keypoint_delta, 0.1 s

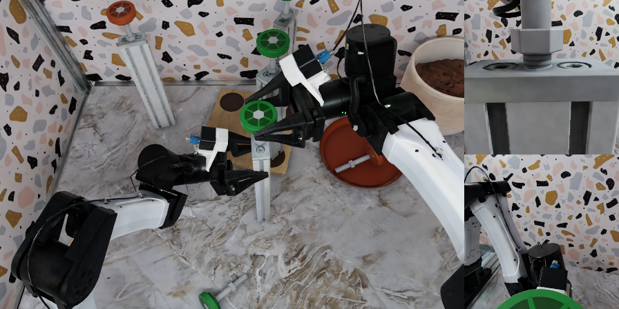R 3 471 350, -98 4 -21, -21 -1 98, 58. L 3 604 351, 99 -16 1, 1 1 -100, 61. Camera 853, -7 85 52, 100 8 0

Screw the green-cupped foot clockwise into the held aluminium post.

R499499501492500539509501460 L499501501500498543501499462
